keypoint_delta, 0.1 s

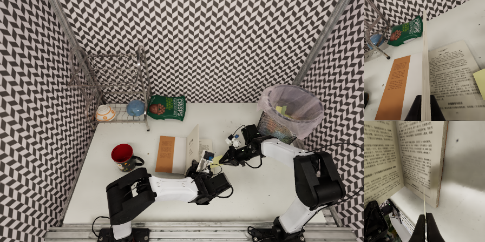R 182 804 412, -73 68 1, 68 73 -2, 0. L 54 764 388, -13 40 91, 91 40 -4, 7. Camera 877, 0 77 63, 100 1 0

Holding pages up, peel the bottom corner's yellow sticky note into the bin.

R515461498503503504496496504 L500500500494497500506503500
